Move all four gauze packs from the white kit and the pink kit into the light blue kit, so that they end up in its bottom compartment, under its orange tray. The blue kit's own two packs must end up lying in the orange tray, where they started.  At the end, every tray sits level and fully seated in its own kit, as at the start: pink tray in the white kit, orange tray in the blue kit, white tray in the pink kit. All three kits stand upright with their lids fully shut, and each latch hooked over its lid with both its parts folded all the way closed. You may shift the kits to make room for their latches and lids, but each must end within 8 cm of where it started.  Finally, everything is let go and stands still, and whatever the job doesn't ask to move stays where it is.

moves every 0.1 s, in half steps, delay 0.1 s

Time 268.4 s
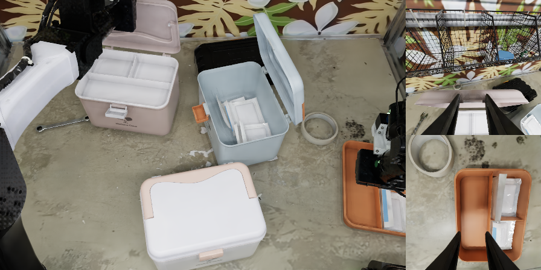C557 R592681340505596528598500481043 L462624416517533593598499482044

hold
hold
L497502499500498500482
L497502499500498500482
L499502498500500500490
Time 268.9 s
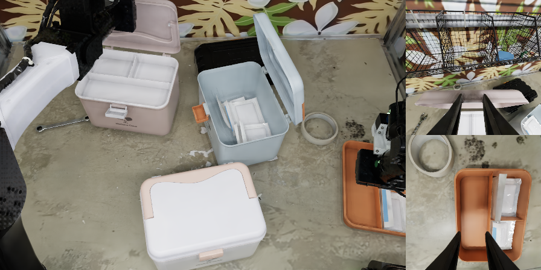C557 R592681340505596528598500481043 L462624416517532593598499482030

hold
hold
hold
L499502498498500501506
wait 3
L496500482502498499508
L493500466504498500500
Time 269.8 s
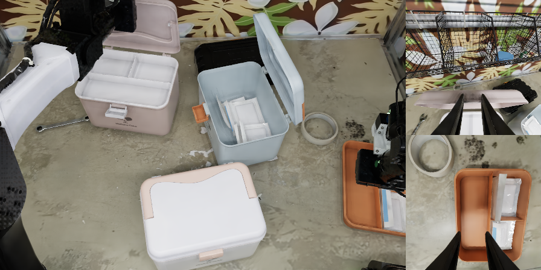C557 R592681340505596528598500481043 L462623416517531593598499482030

L490504450
L488506439502498499500
L488512439502498499500
L488514439503498498500
L490518442
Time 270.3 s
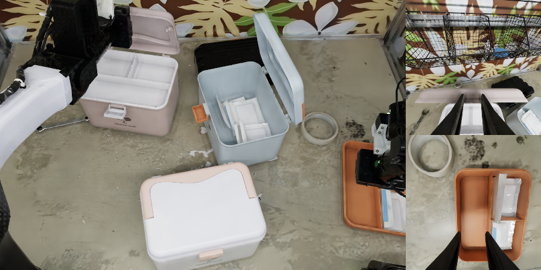C557 R592681340505596528598500481043 L460626406518527595598499482031

L490520445504498500500
L491524447
L492526449504498500500
L493530450
L492532453504498500500
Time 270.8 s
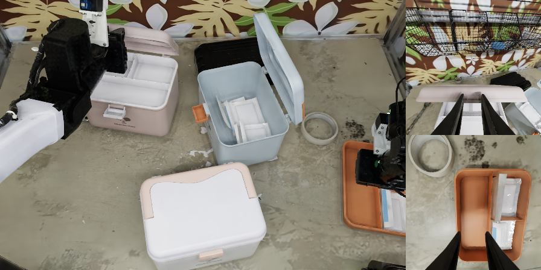C557 R592681340505596528598500481043 L458631396518524595598499482031

L493534455
L493536458504498500500
L495538461
L494538464504498500500
L496540467
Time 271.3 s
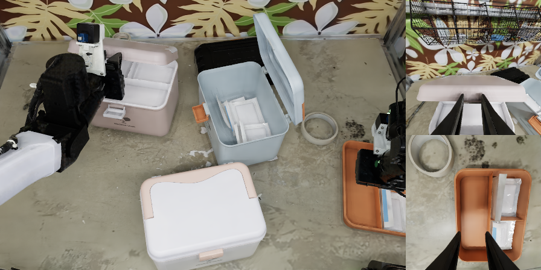C557 R592681340505596528598500481043 L457639387518521596598499482031

L494546468504498500500
L497548472
L497544476503498501500
L498520489
L500508496506498499500
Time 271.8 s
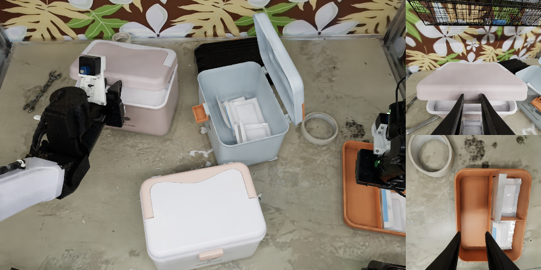C557 R592681340505596528598500481043 L455652381518524595598499482031

L501506497507498500500
L500510496506498499500
L501506497506498499500
L499504498
L502504499
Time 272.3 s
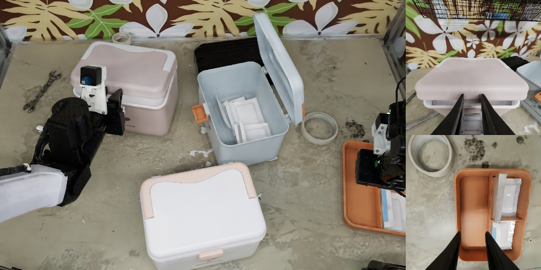C557 R592681340505596528598500481043 L455656380518523596598499482030

L500506500
L500508500
L500508500
L502506499503498501500
hold
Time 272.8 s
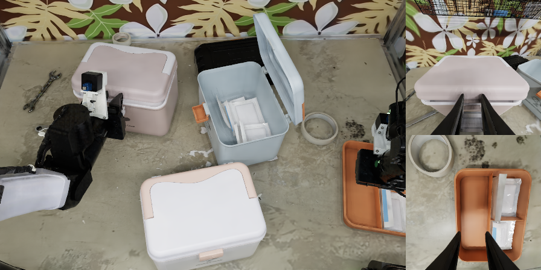C557 R592681340505596528598500481043 L455659379518523596598499482031

hold
L501494502
L501494502
L499492503
L499492503
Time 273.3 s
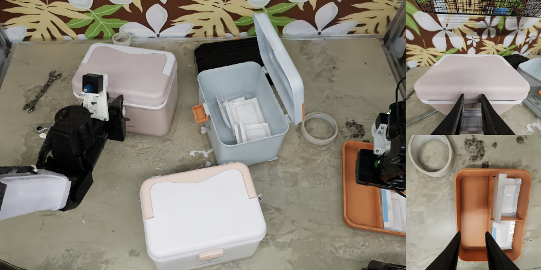C557 R592681340505596528598500481043 L455660379517523596598499483030

L499492503
L499492503
L499492503
L499492503
L499492503
L499492503
L501492502
L501492502502500499529
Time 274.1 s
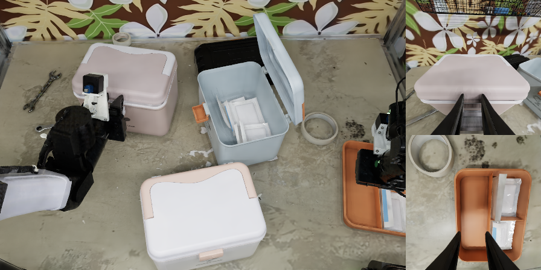C557 R592681340505596528598500481043 L455660379517523596599499483030

L501492502502500499529
L503496501500502500517
L504500500
L504502500
L506502499
L504500500
L504500500
